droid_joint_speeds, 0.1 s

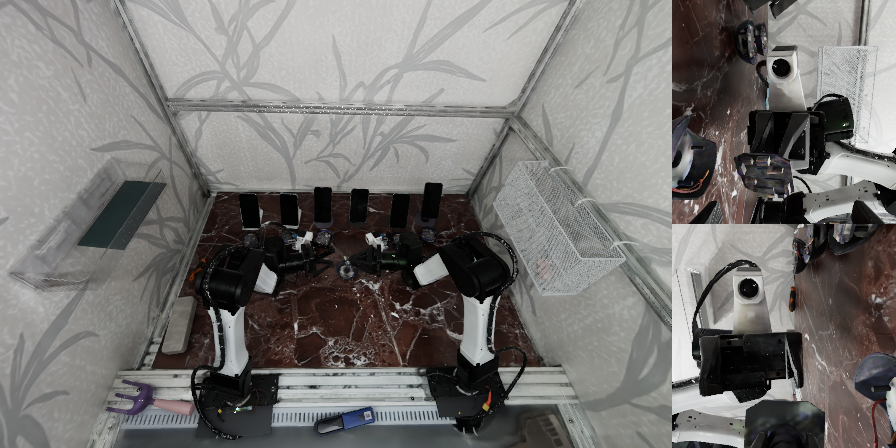R joints 20 119 45 60 -62 78, 342 -20 89, 12 99 -12, -3 -11 -99, 19. L joints -15 115 39 68 63 -83, 345 56 109, 20 -98 -7, 3 -7 100, 72. Camera -122 76 854, 63 -5 -78, -4 -100 3

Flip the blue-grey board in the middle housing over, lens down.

[-0.03, 0.01, -0.01, 0.26, -0.02, 0.16, 0.94, -0.15, 0.15, 0.15, 0.15, -0.15, -0.21, 0.24]
